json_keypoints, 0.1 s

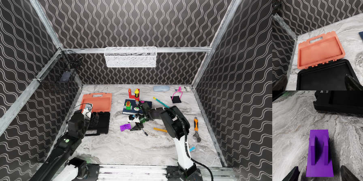R 298 29 23, -24 83 -50, 96 28 -1, 66. L 294 286 221, 91 12 -39, -3 -93 -36, 94. Camera -82 -44 870, 66 4 -75, 3 -100 -3
{"right": {"points": [327.5, -70.1, 83.4, 256.9, 17.6, 23.6, 339.4, 41.2, 22.5]}, "left": {"points": [184.8, 271.7, 268.3, 292.3, 232.6, 200.9, 296.2, 338.7, 241.6]}}

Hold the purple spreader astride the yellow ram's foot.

{"right": {"points": [327.5, -70.0, 83.4, 256.9, 17.6, 23.5, 339.5, 41.2, 22.3]}, "left": {"points": [185.0, 271.6, 268.5, 292.5, 232.5, 201.1, 296.4, 338.6, 241.8]}}
